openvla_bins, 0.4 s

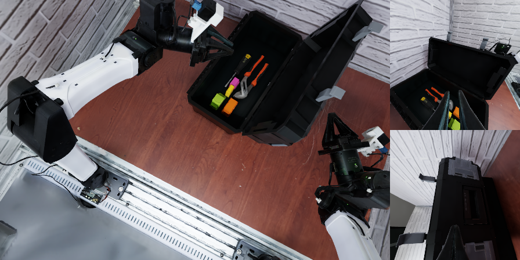R 354 -31 545, -13 -96 24, 0 24 97, 0. L 81 -204 528, 98 13 13, -8 94 -33, 14. Camera 754, -1 -22 -97

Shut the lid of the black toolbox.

128 128 128 128 128 128 0 128 125 129 127 129 126 41
